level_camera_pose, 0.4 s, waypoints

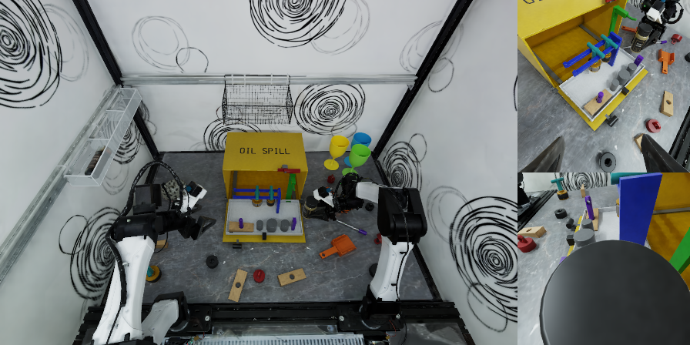R 217 822 483, -91 42 -1, 2 7 100, 46. L -160 647 361, 63 61 49, 68 -13 -72, 72. Camera 901, 1 77 64, 100 -1 0
R554706371409542499502507600046 L460662340563561549568487428072

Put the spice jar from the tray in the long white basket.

R549689363409542498499502600035 L471657341579543543551492414072
